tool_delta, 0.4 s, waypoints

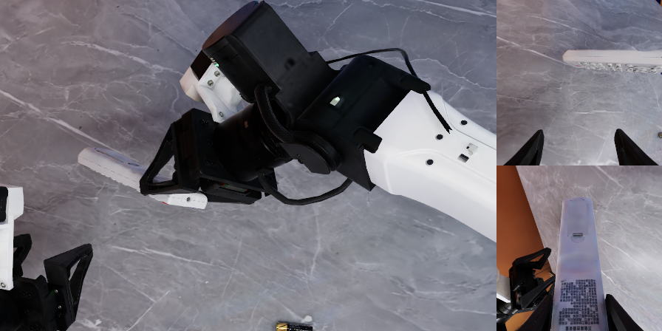R -76 599 180, -72 67 -18, 68 73 4, 48. L -204 636 121, 31 67 68, 95 -25 -19, 71. Camera 768, 0 95 32, 100 0 0

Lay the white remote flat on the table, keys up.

R508486492507477543456 L534501494477525543501
